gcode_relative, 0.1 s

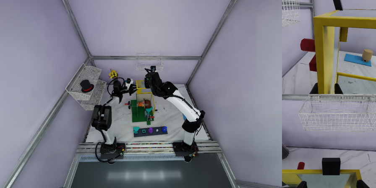R 397 -6 417, 92 7 -39, 7 -100 0, 55. L 431 94 291, 27 -96 0, -96 -27 3, 17. Camera -126 80 892, 62 -2 -78, -2 -100 1

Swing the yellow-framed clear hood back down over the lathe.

T1 G91 G1 X1.4 Y-0.3 Z-0.4 A0.1 B-0.2 C0.0 S55.8
T2 G91 G1 X0.0 Y0.0 Z0.0 A0.0 B0.0 C0.0 S16.4
